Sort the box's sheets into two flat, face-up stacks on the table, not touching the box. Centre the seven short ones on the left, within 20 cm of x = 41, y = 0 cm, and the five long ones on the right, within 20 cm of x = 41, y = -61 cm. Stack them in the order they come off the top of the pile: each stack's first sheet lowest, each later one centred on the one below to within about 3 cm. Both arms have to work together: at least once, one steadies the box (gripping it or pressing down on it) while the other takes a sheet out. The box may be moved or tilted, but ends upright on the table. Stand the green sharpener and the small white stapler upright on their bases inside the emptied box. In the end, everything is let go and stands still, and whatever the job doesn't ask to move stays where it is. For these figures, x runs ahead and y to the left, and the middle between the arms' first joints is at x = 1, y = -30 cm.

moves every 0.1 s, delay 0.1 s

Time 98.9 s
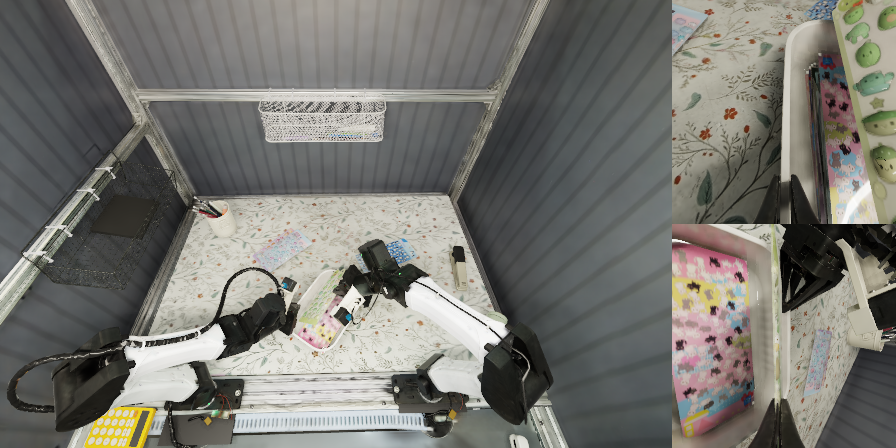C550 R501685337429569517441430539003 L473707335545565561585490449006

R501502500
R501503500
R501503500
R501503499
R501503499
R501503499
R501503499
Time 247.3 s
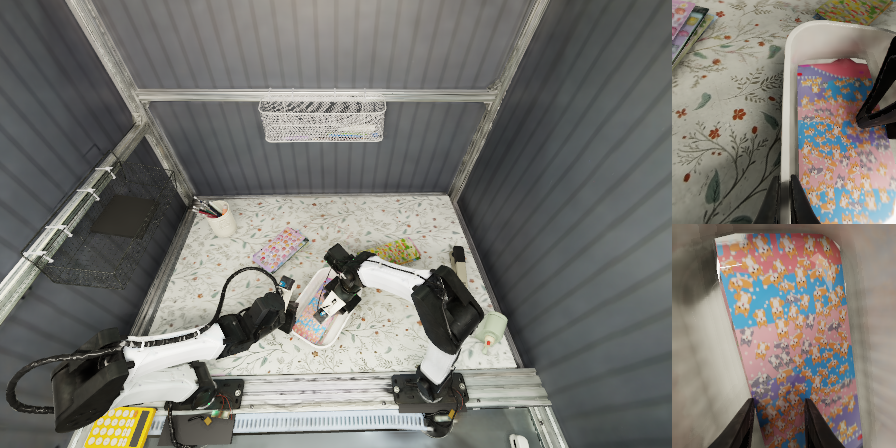C550 R499712335462592491427476564037 L471707337542565563587490452006

R491480502517489521493 L503501498
R488478506522489523493 L503501498
R486475510525490523500 L503501498
R485478514526494522494 L503501498
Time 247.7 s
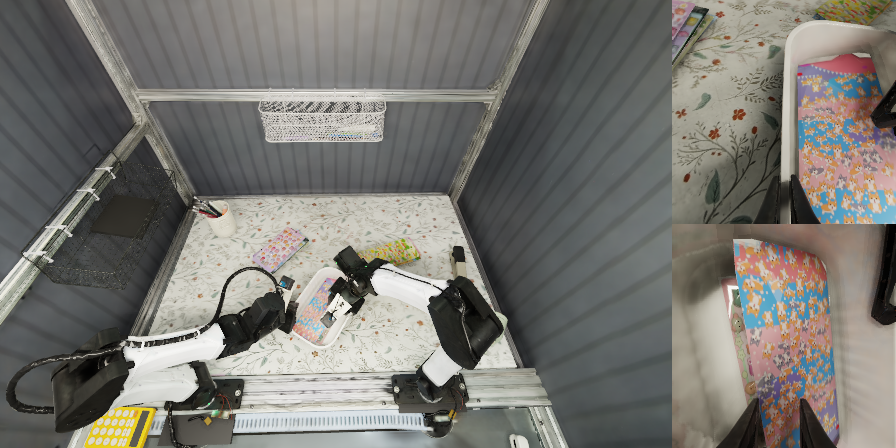C550 R499708335446584500429455554027 L471707337542565563587490452006

R483478518527497522500 L503501498
R482483521521498517491 L503500498
R480486523517498513493 L503501498
R481487522514498510486 L503500498
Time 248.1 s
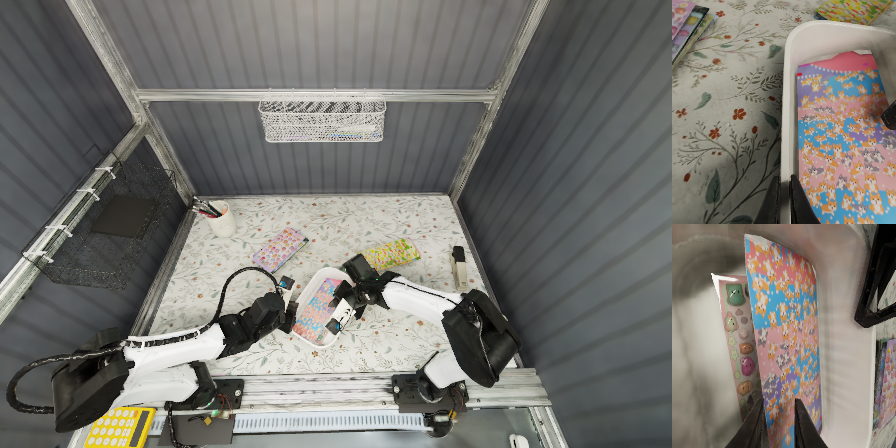C550 R495705338436576511436438546018 L473707335545566560585489448006

R496501507506498502489 L497499504
R507511495500498497486 L492498508502494501494
R508511494500499496489 L493498507502495501495
R507496493501498498495 L495498505501497500494
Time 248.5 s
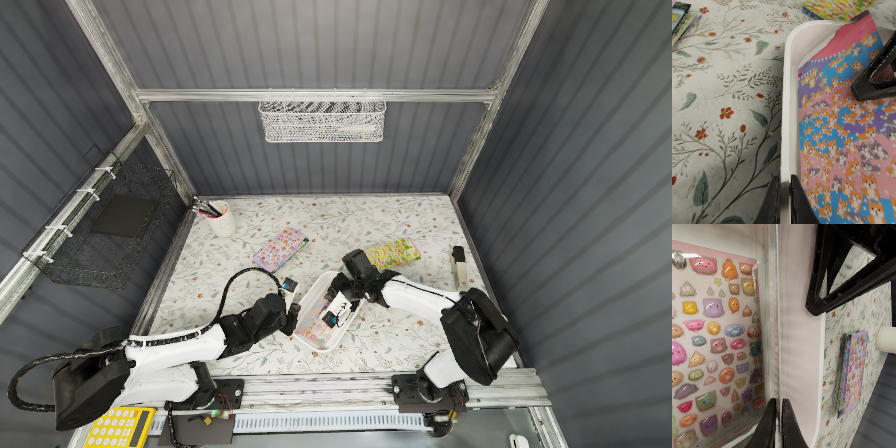C550 R495705341435575514437437544002 L473707335545566561585490448006

R506479492 L497498503
R511464491502498501500 L497498503
R516452489503498502500 L497498503
R519453488503499504499 L497499503
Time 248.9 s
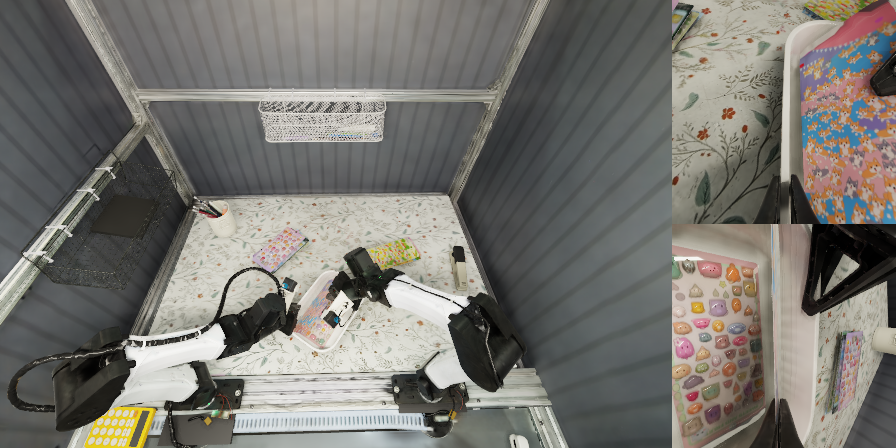C550 R496693340431571517439431540002 L473707335545565561585490448006

R523463486502499503499 L497499503
R517479488 L497499502
R513494488498499498499 L497499502
R508505487495498497499 L498499502
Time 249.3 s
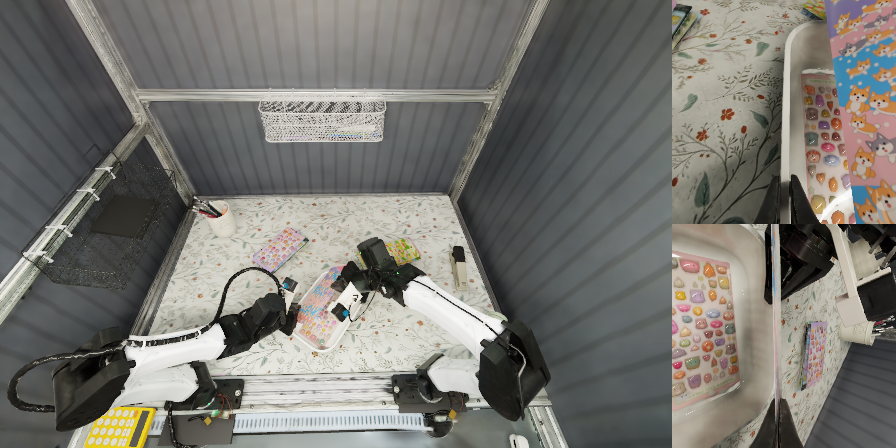C550 R500684341428566521443427537002 L473707335546565560584490447006

R507507486495498497499 L498499502
R507507487495498497499 L498499502
R506507486495498497498 L498499501
R506506488496498497498 L498499501
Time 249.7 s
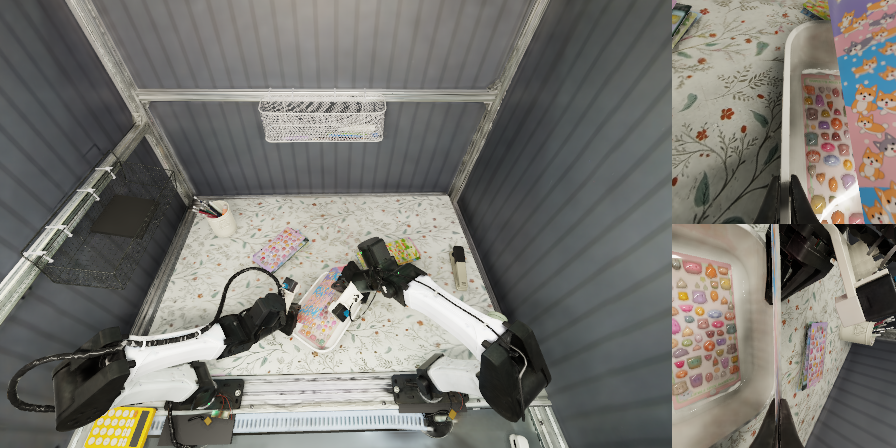C550 R500684340428567519442428538002 L473707335545566560584490447006

R506505491497499497498 L498499502
R505505494498500497498 L499499502
R503505498
R502505500
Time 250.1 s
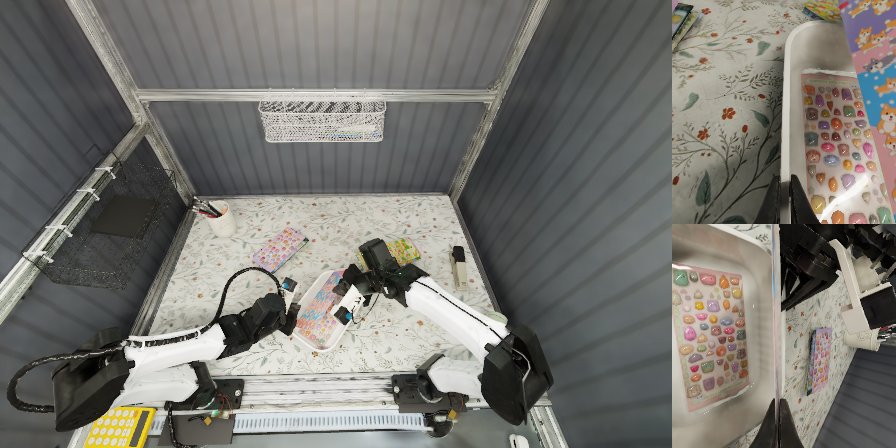C550 R501685337429568516441429539002 L473707335545566561585490448006

R502504501
R501503502
R501503502
R501503502
R501503501
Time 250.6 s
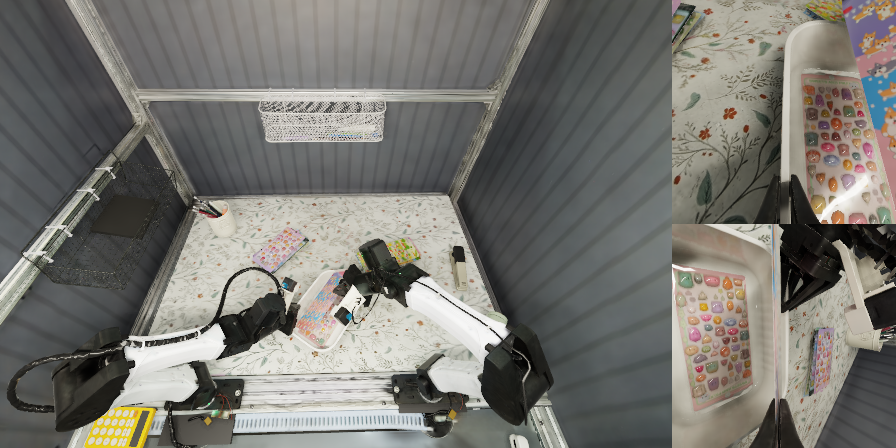C550 R501685337429569517441430539002 L473707335545566561585490448006

R501502501
R500502500
hold
hold
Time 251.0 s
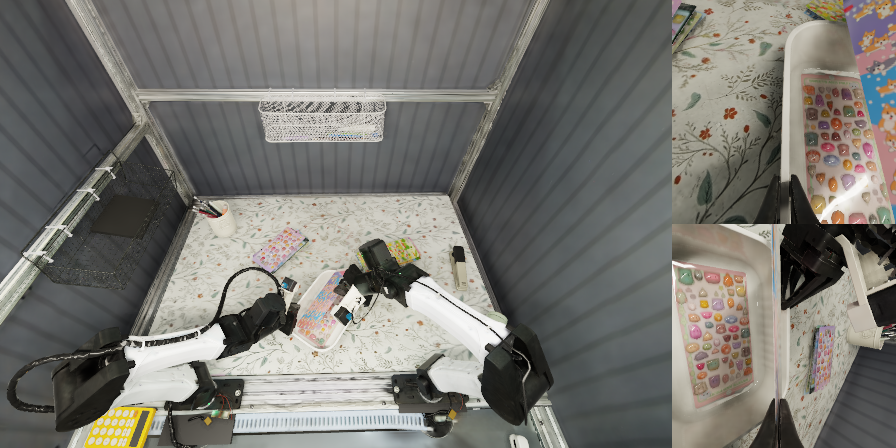C550 R501685338430569517440430539002 L473707335545566561585490449006

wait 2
R512501509501504501498
R523501519502508502498
R525500521503509503498
R527495524505509505498
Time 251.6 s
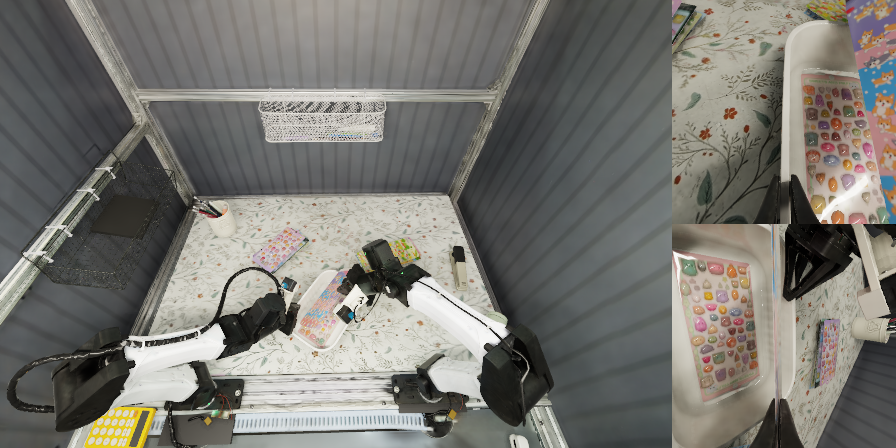C550 R507687342432570523443431544002 L473707335545565561585490449006

R527493524506509506498
R531493527506510506498
R521493520505506505498
R520493519506506505498
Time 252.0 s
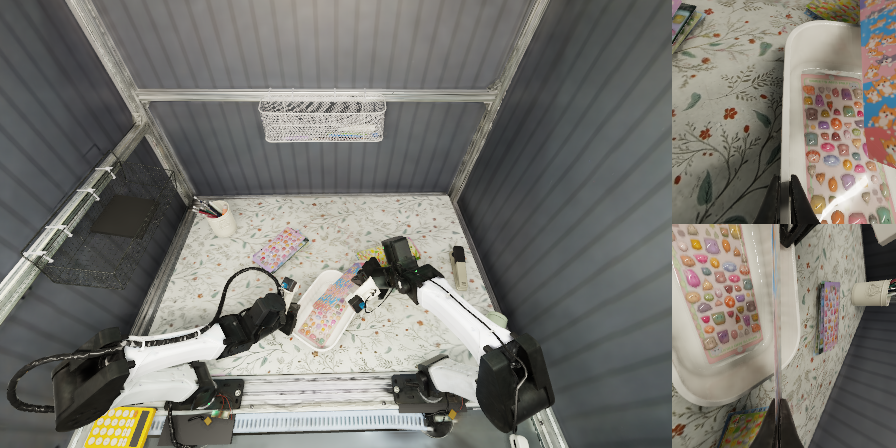C550 R518687350434567535451427548002 L473707335545565561585490449006

R522493521506506506498
R530495526506509506498
R522493521506507505498
R520498520505506505498
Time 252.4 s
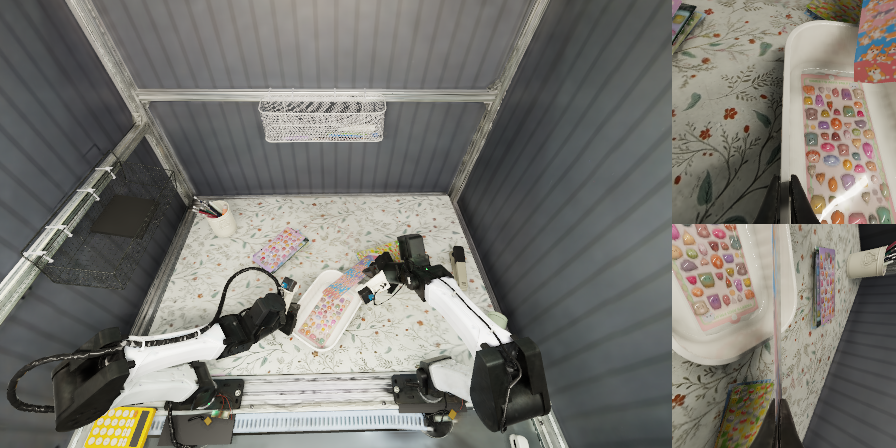C550 R526687357437564544458424549002 L473707335545565561585490449006

R522503522505506505498
R530507527505509506498
R521505521505506505498
R519504521506506505498
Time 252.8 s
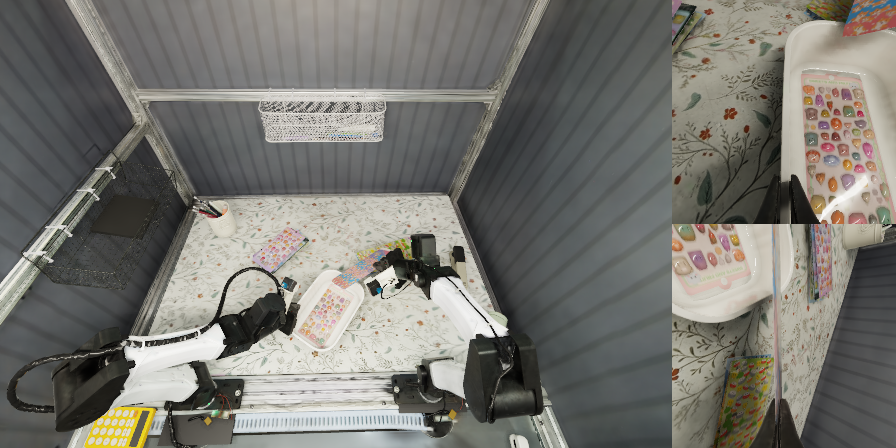C550 R535690363440561553465421551002 L473707335545565561585490449006

R521503524507507505498
R527507528506509505498
R532509530506511506498
R531508531506511506498
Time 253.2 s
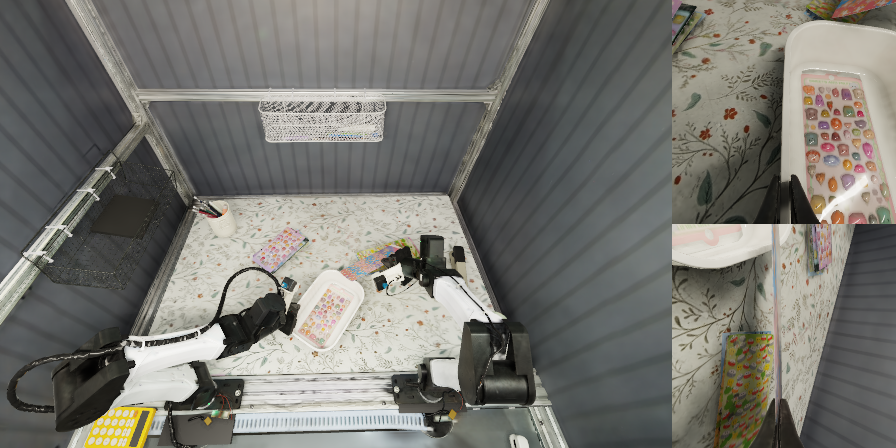C550 R543694370444558560471419551002 L473707335545565561585490449006

R532507531507511506498
R522502524506508506498
R521503524507508506498
R522506526507508506498
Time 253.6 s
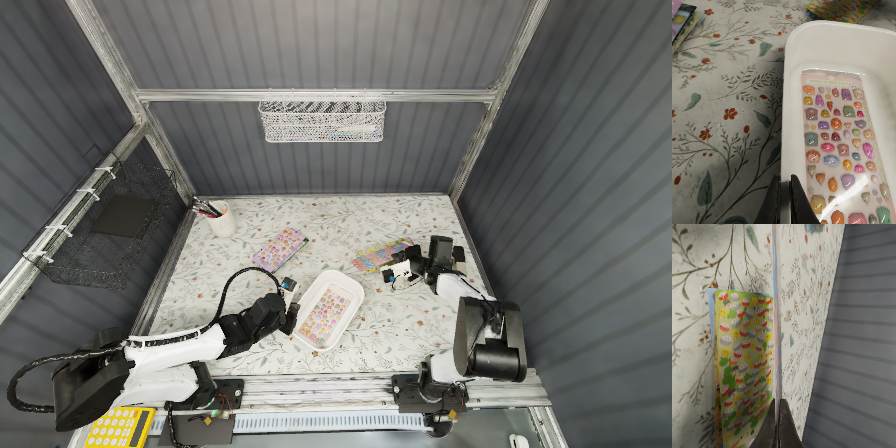C550 R551698377450554568478416550002 L473707335545565561585490449006

R524509526506508506498
R518516527505507505498
R510519527505505504498
R503522525505503503498
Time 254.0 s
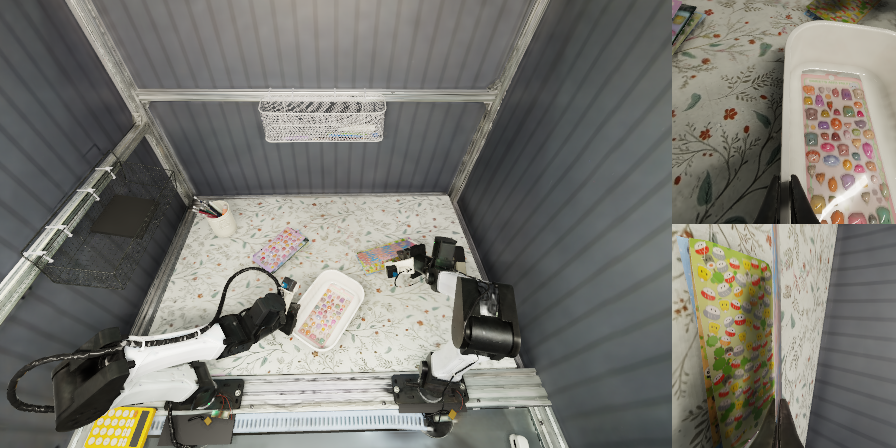C550 R557706384453551572485415550002 L473707335545565561585490449006

R501521524504502502498
R501505519505502501514
R501498512502502502513
R504496500501502501517
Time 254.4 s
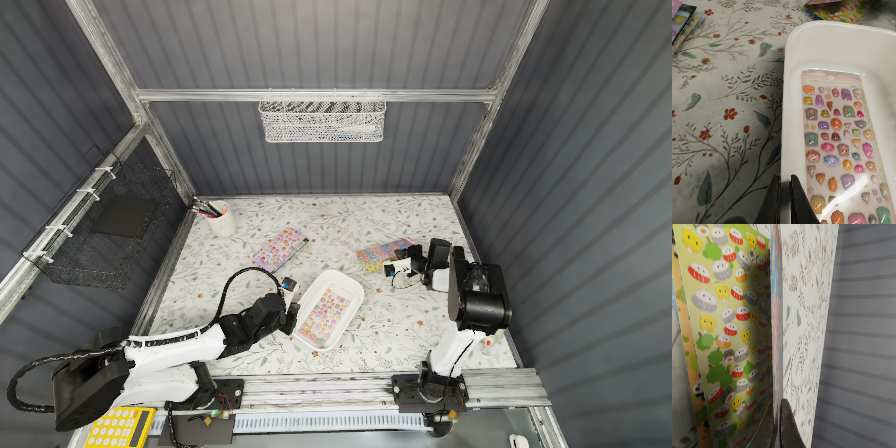C550 R557711388453549574486414548015 L473707335545565561585490449006

R506493492501502501508
R509492482501502501509
R511489475502501501505
R511474477502501501505
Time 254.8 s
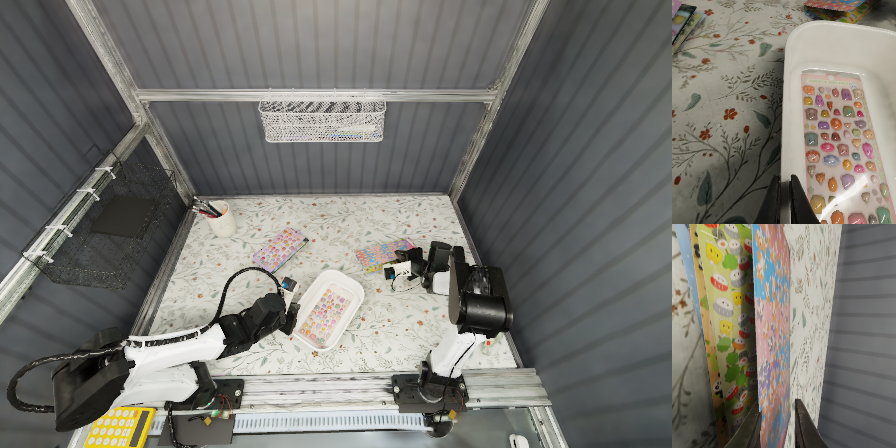C550 R558711383454549574487414549025 L473707335545565561585490449006

R507462481
R495457479498496498505
R486462474494494496500
R477478470488492493505
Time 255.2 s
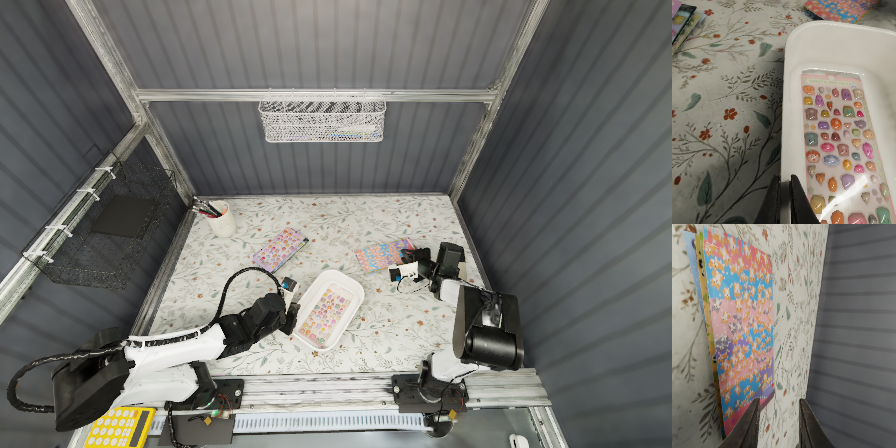C550 R558696377455549574483413547031 L473707335545565561585490449006

R469491468484491490500
R473502471483493490500
R476504471483494488500
R477501471484495486500
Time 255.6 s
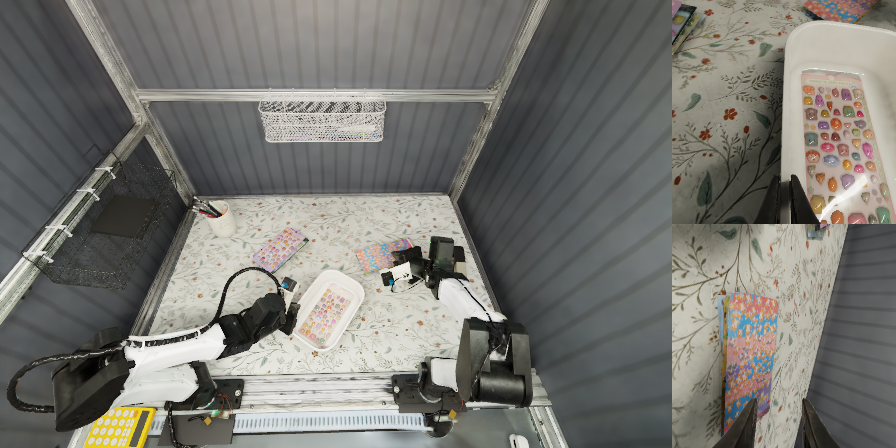C550 R548695369452561563471421555033 L473707335545565561585490449006

R481498476487496488500
R481496475488495487505
R481497474487496486505
R483496477489496488500
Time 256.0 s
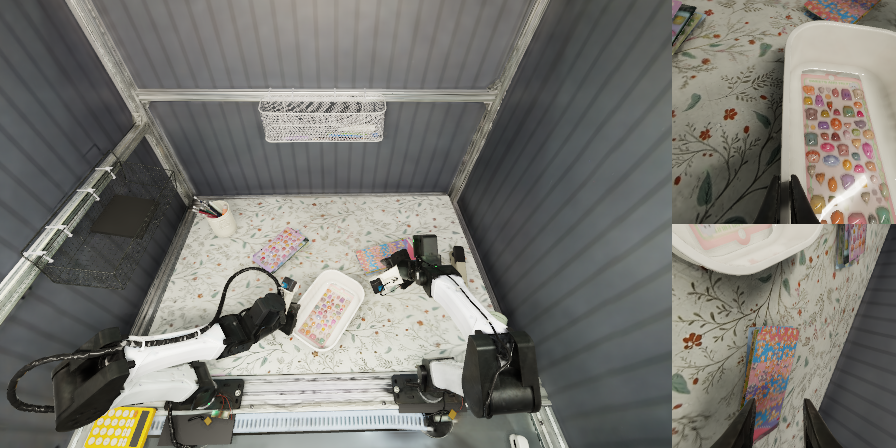C550 R538694361456574550456433560037 L473707335545565561585490449006

R481494476488496488500
R481494474487497487500
R481494477488498488500
R480500476486498487510
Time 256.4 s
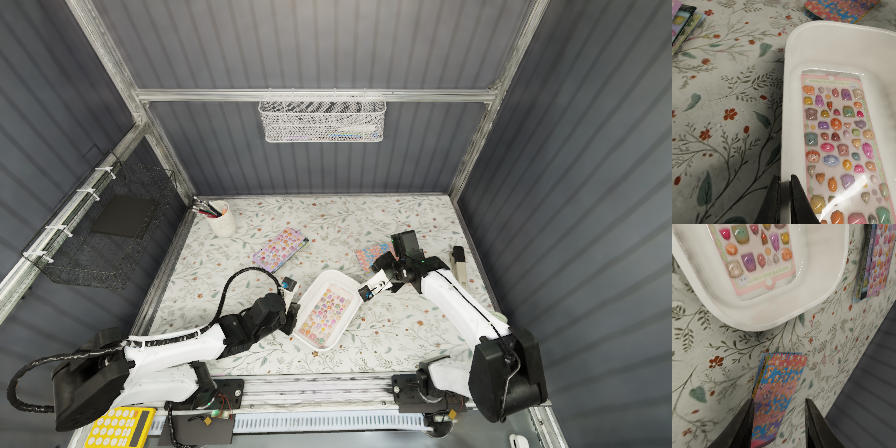C550 R528691354460583539442444560037 L473707336545565561585490449006

R480507475484499485510
R484506478486499487506
R482507479487499487512
R482509478487499486512
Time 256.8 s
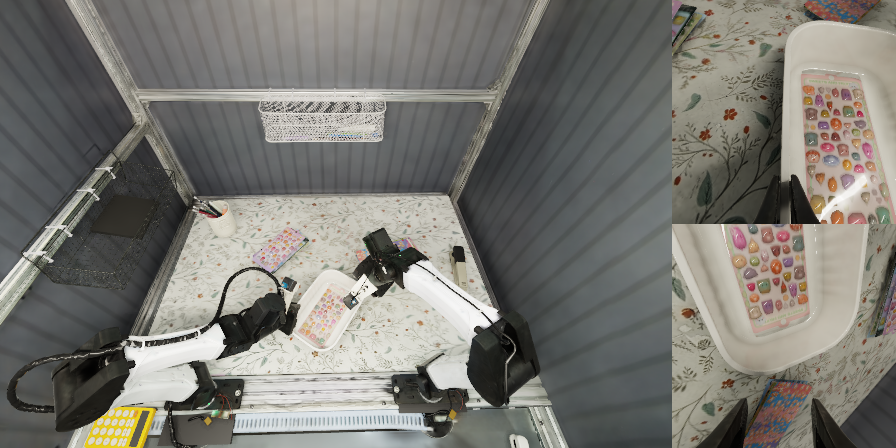C550 R519693346471592524431462561055 L473707336545565561585490449006

R481509481488499488506
R480511480487499487512
R479510479487499486512
R481508482488499487506
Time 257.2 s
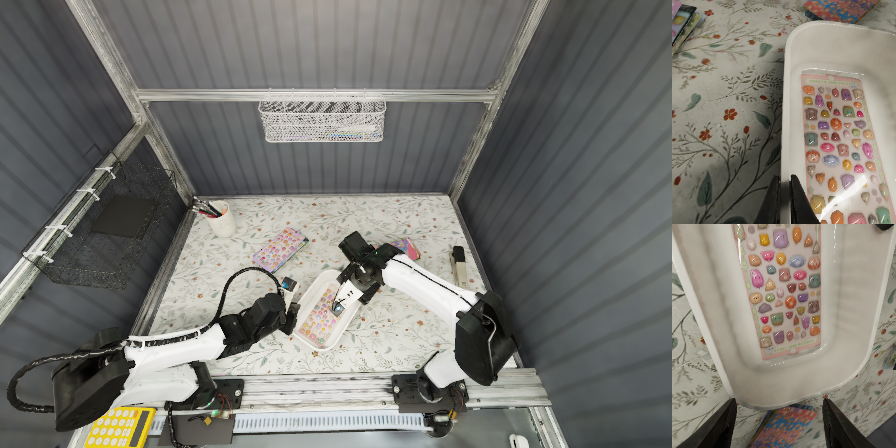C550 R509697341480597512423477559069 L473707336545565561585490449006

R480511480488498487510
R482514478488498486510
R486512482490499488506
R491522486495500490500
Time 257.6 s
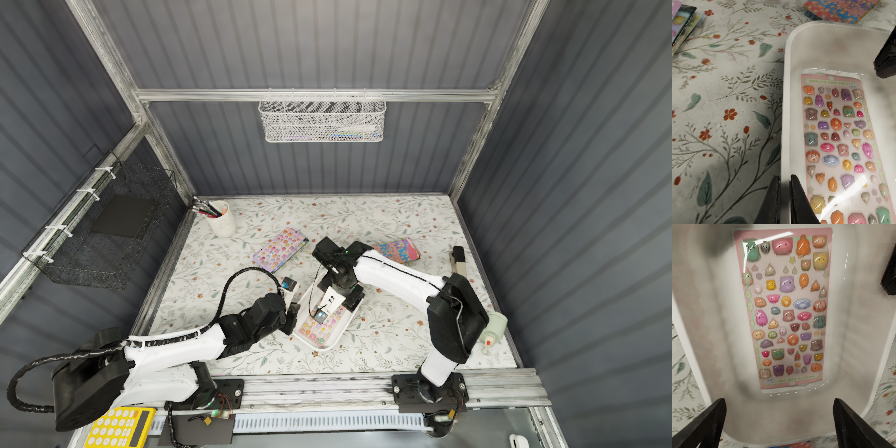C550 R501701335490599502418491556078 L473707336545565561585490449006

R499527491498502492500
R500528494500502493500
R501531496501502495500
R502528499503503496500
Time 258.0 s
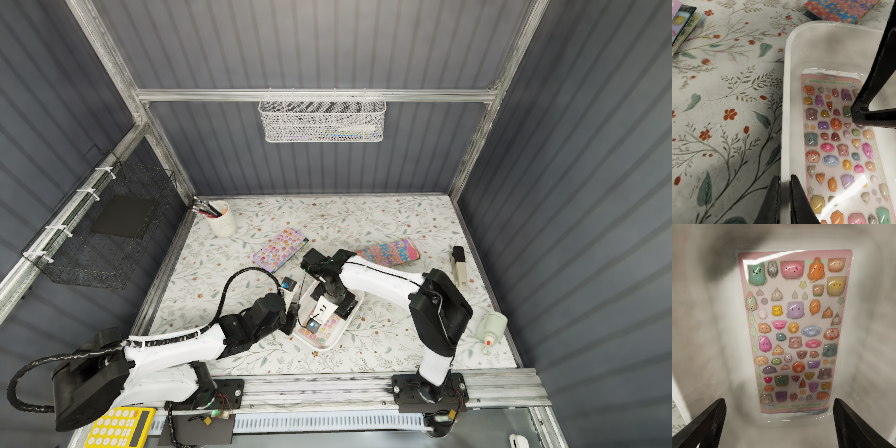C550 R500709333495600503417494556078 L473707336545565561585490449006

R502524501503503498500
R501521502503503498500
R501518502503503498500
R502514501502502498500
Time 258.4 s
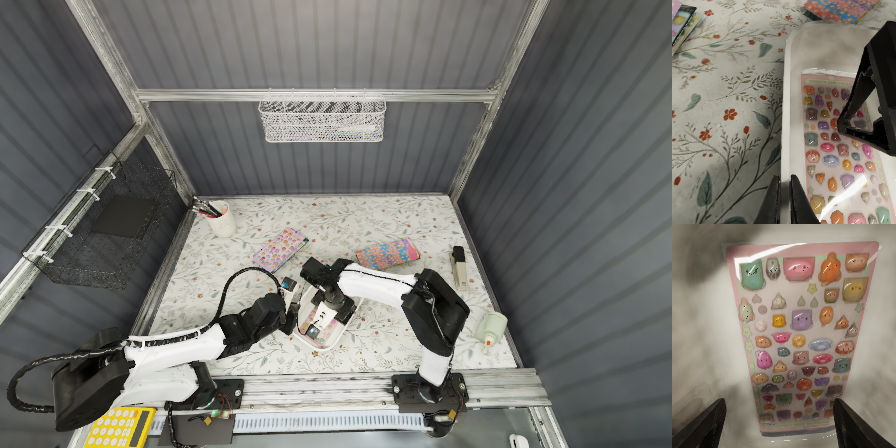C550 R500714333495600506418492556078 L473707336545565561585490449006

R502512501
R502511501
R502512500499502497500
R503514500498502497500
